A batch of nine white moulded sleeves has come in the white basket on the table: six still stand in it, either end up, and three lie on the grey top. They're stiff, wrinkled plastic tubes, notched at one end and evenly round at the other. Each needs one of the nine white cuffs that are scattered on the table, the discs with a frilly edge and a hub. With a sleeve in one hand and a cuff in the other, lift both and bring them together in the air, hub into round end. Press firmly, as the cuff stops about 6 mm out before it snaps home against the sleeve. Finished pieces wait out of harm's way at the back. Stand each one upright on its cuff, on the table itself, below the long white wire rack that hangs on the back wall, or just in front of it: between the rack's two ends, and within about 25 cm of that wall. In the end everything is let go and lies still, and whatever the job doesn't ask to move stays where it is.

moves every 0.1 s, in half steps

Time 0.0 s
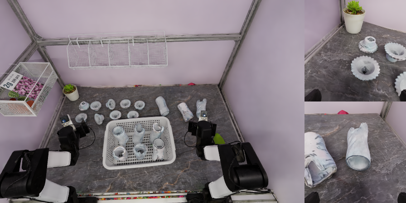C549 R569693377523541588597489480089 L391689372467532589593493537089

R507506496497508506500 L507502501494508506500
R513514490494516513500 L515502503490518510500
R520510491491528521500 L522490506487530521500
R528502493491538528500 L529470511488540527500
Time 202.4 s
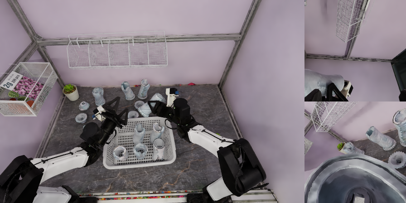C549 R499657383430521568559571538058 L465641369544482588475403493088

R572486620540532468490 L471514493
R572492620540532466490 L483516491
R573488617537532468490 L490514490
R574498619536530466490 L490514490
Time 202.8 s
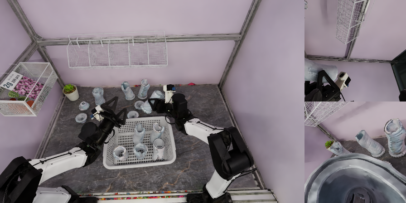C549 R500663393432525569567558546058 L464641369544482588476403493088

R575502621537528463490 L490514490
R576504618533530465490 L488514491
R579514619531528462490 L491510492
R579520619529528458490 L493506495
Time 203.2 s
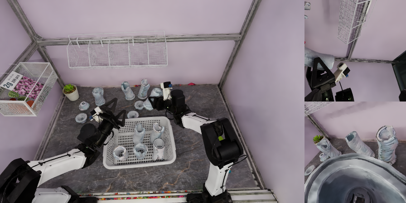C549 R500669403433528568573543554058 L463643368544483588476403493088

R579518616527528462490 L496504498
R582526617526528460490
R585532617524526457490
R584530616523526459490
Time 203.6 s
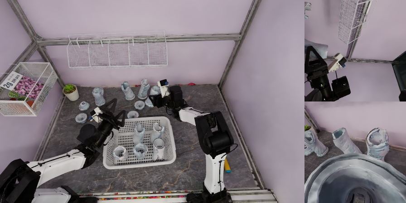C549 R500676413435533568576527560058 L463643368544484588476403494088

R587534616520524459490
R587540616520524459490
R587538614519524460490
R585538617517526465490
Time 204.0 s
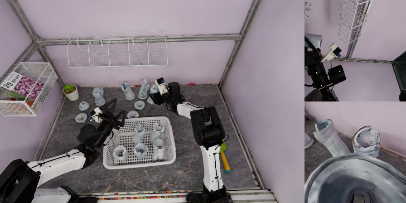C549 R501683424436539567575512565058 L463643368544484588476403494088

R582538621515528469490
R582524608513530474490
R580516604512532481490
R579508598511534487490
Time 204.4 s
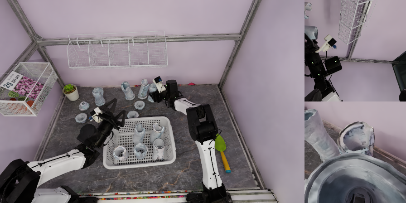C549 R499689433437541566574506567058 L463643368544484588476403494088

R579500598513536490490
R581502590513536490490
R583504582514536492490
R586508575514536492490
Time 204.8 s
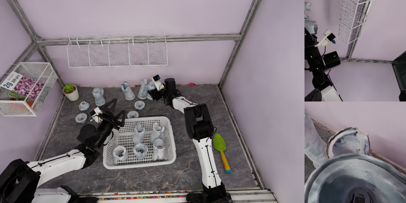C549 R498691438437540566574505567058 L463643368544484588476403494088

R587510568514536492490
R589502564514536492490
R589494564517536493490
R589492564517536493490
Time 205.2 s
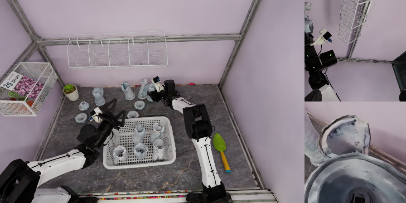C549 R498694439437541566574506567058 L463643368544484588476403494088

R588494563517536493490
R590500562514536492490
R589500560514536492490
R591502559511536491490
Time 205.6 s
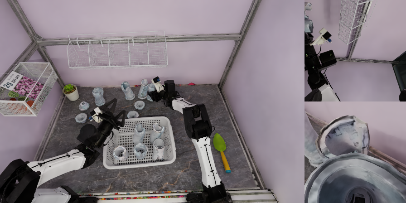C549 R498695439437540566574505567058 L463643368544484588476403494088

R590502557511536491526
R590500557511536491526
R590500557511536491523
R590504557509536492500
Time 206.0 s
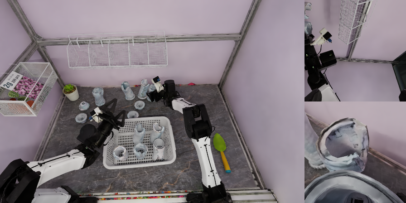C549 R498694439437539567574505567082 L463643368544484588476403494088

R589506555508536491500
R584506551508536491500
R567504540507530492500
R545502530505524493500
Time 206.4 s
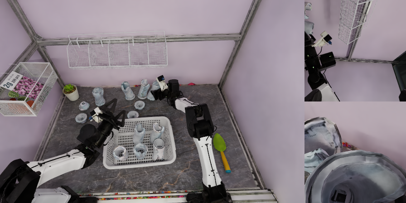C549 R506694444443538573579502561082 L463643368544484588476403494088

R527504519502520492500
R517506513501514493500
R511506507500510496500
R506506503498506497500
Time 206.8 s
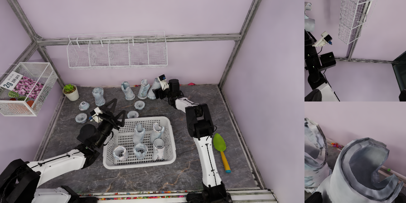C549 R509694446449538577583499556082 L463643368544484588476403494088

R500504500
R499504498
R498504497
R498504497
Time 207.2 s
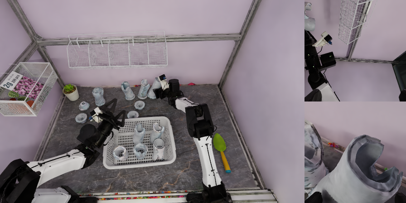C549 R510694447450538578584498554082 L463643368544484588476403494088

R497504495
R498502497
hold
hold
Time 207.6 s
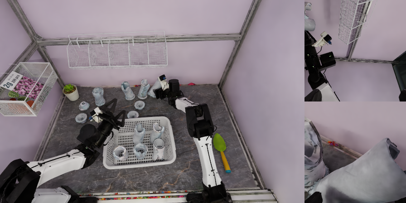C549 R510695447451539578584499554082 L463643368544484588476403494088

hold
R497498499
R497498499
hold
